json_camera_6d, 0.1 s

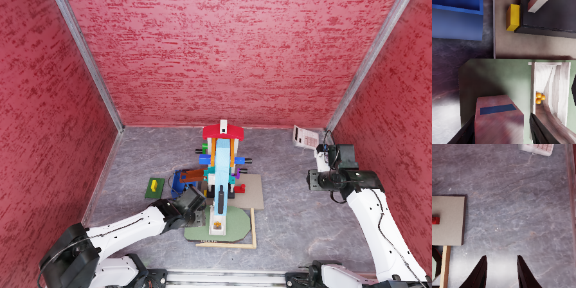R 347 127 776, 0 15 99, 100 1 -1, 33. L -75 282 841, 25 33 91, 96 -15 -21, 58. Camera 898, 1 -65 -76
{"right": {"position": [0.347, 0.127, 0.776], "rotation": [0.015, -0.989, 0.149, 1.000, 0.014, -0.007], "gripper": 0.033}, "left": {"position": [-0.075, 0.282, 0.841], "rotation": [-0.068, -0.930, 0.361, 0.965, -0.153, -0.213], "gripper": 0.058}}

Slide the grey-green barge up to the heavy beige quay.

{"right": {"position": [0.347, 0.127, 0.776], "rotation": [0.015, -0.989, 0.150, 1.000, 0.014, -0.007], "gripper": 0.033}, "left": {"position": [-0.073, 0.282, 0.841], "rotation": [-0.062, -0.933, 0.355, 0.965, -0.147, -0.217], "gripper": 0.058}}
